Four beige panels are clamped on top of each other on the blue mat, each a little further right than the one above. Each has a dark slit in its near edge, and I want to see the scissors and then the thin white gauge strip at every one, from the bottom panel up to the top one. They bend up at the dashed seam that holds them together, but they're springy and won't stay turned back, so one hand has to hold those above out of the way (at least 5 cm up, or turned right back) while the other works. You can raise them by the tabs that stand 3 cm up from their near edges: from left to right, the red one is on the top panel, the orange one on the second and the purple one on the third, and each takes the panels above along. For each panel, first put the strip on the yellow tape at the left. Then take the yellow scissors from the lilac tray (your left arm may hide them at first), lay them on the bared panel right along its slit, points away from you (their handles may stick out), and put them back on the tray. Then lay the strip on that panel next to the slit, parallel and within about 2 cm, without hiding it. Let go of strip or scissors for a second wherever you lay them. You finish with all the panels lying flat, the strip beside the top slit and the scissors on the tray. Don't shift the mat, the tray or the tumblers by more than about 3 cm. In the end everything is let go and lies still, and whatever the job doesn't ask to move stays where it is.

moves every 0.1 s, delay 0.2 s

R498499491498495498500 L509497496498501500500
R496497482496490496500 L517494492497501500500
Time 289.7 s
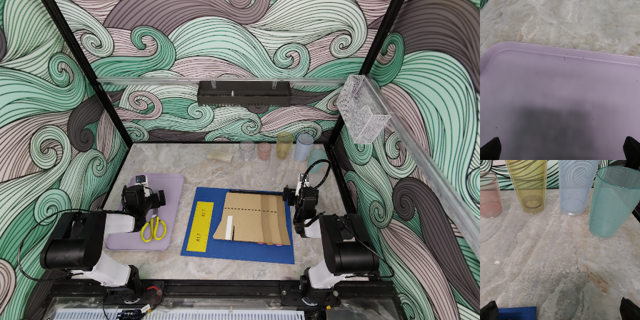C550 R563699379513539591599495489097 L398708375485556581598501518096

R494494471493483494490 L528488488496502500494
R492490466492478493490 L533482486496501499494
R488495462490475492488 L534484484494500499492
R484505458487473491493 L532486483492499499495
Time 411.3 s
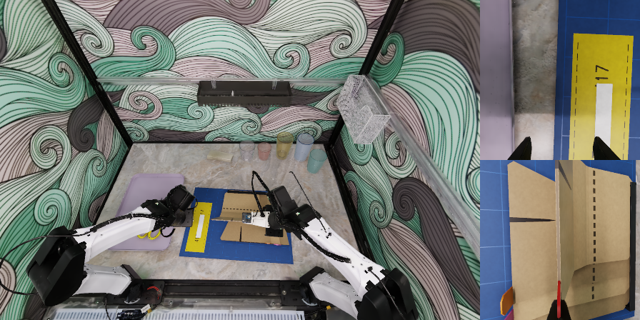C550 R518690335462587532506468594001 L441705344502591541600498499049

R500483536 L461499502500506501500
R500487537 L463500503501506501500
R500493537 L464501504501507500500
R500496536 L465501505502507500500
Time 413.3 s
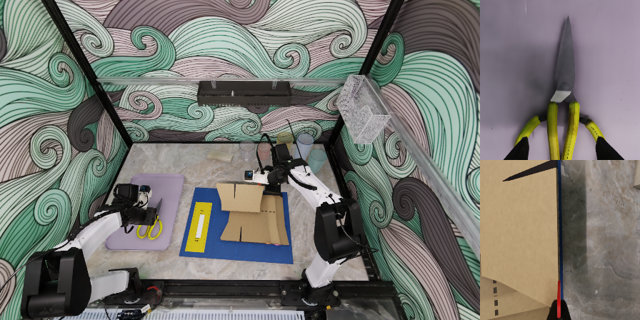C550 R521689375462587532506468595002 L404709347502592539600500495052

R497500499
R497500499
R497500499
R497500498
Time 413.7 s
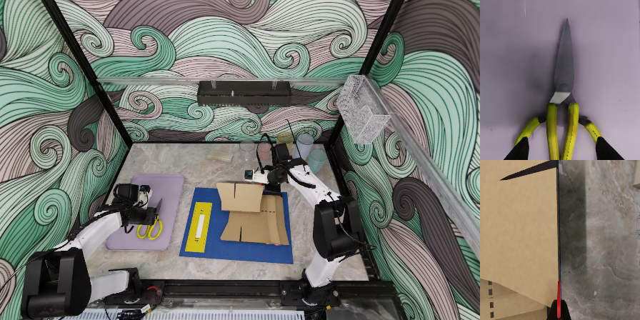C550 R521690375462587532506468594002 L404708347502592540600500495052

R497500498
R497499498
R497500498
R497499498
R497499498
R497499498
R497499499
R498500498
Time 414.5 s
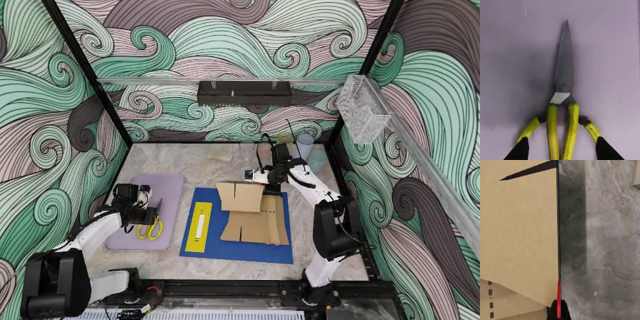C550 R521690375462587532505468595002 L404708347502592540600500495052

R498500499
R498499499
R498500499
hold
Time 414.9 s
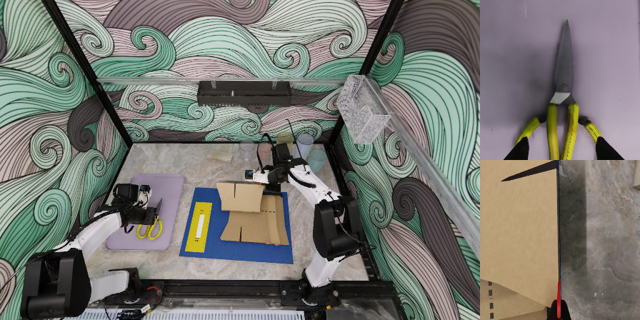C550 R521690375461587531505468595002 L404708347502592540600500495052

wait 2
L500506505500502500500
L501511510500504500500
L502517513500504500500
L503519513500505500500
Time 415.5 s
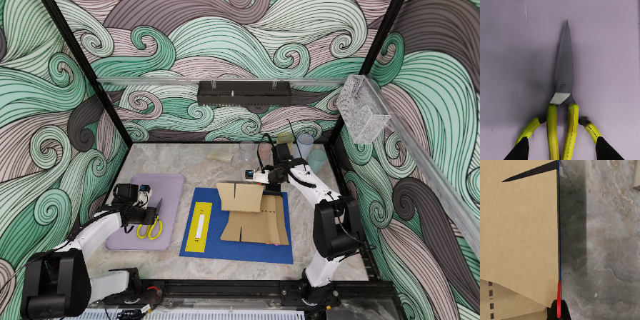C550 R521690375460586531505468595002 L404708347502592540600500495052

L503516512501504500500
L502512509501503500500
L502511506
L502512504
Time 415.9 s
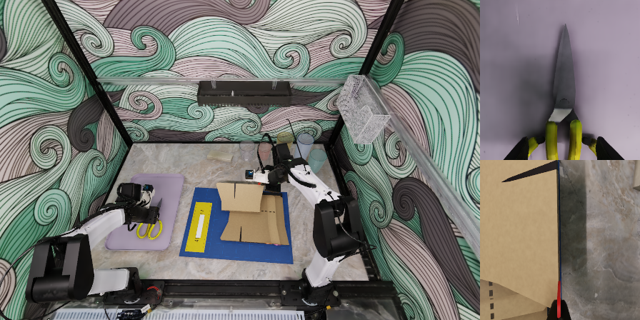C550 R521690375460586531505468595002 L404713350502592539600501492052

L502514502
L503514501
L503513501
L502512502
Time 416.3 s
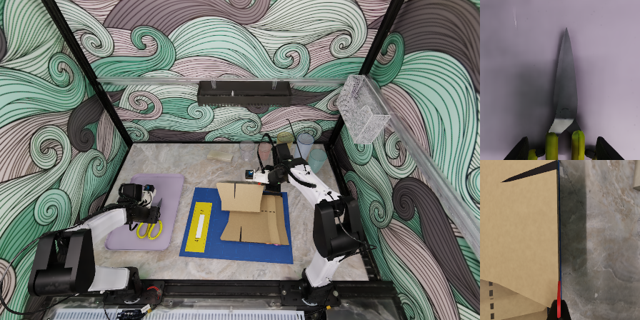C550 R521690375460586531505468595002 L404715352502592540600501491052

L502510501
L502508500
L503506500
L503506499
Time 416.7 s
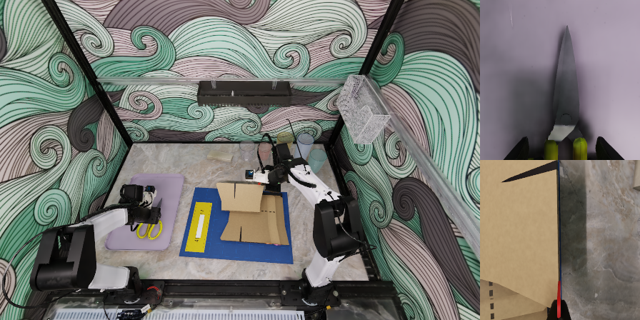C550 R521690375460586531505468595002 L404717352502591541600501491052

L503506498
L502505498
L502503499
hold
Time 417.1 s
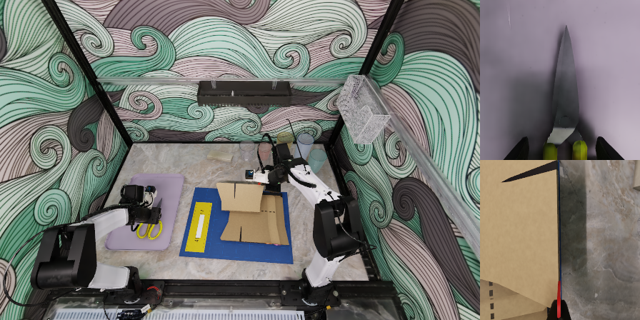C550 R521690375460586531505468595002 L404718352503592540600501491052

hold
hold
hold
hold
